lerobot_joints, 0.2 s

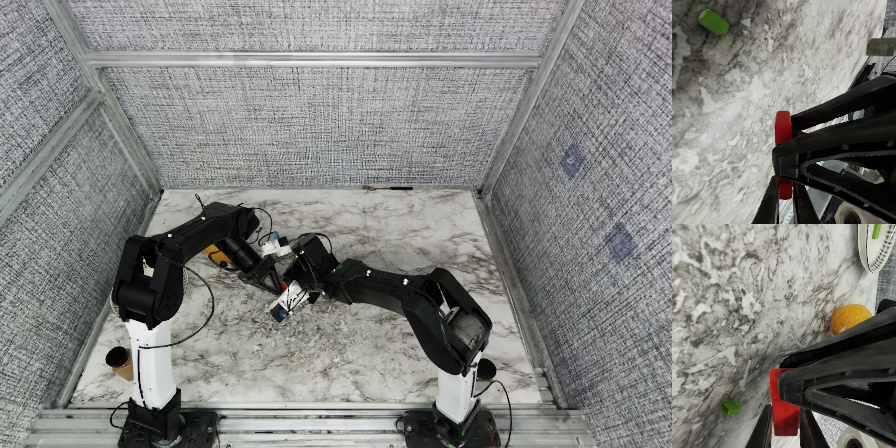R joints 46 106 67 -8 -11 -98, 318 63 105, 36 59 -72, 39 61 69, 18. L joints -16 120 92 -76 45 20, 296 93 106, -39 -62 -69, -35 -59 73, 7. Camera -138 -56 893, 64 0 -77, 0 -100 0
{"right_j1.pos": 46.0, "right_j2.pos": 105.7, "right_j3.pos": 67.3, "right_j4.pos": -8.4, "right_j5.pos": -10.6, "right_j6.pos": -98.0, "right_grip.pos": 20, "left_j1.pos": -15.8, "left_j2.pos": 120.4, "left_j3.pos": 91.5, "left_j4.pos": -75.8, "left_j5.pos": 45.1, "left_j6.pos": 19.9, "left_grip.pos": 7}

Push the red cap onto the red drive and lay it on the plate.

{"right_j1.pos": 44.6, "right_j2.pos": 102.1, "right_j3.pos": 66.0, "right_j4.pos": -10.7, "right_j5.pos": -12.5, "right_j6.pos": -97.8, "right_grip.pos": 36, "left_j1.pos": -15.6, "left_j2.pos": 120.2, "left_j3.pos": 92.7, "left_j4.pos": -75.3, "left_j5.pos": 44.0, "left_j6.pos": 19.8, "left_grip.pos": 0}
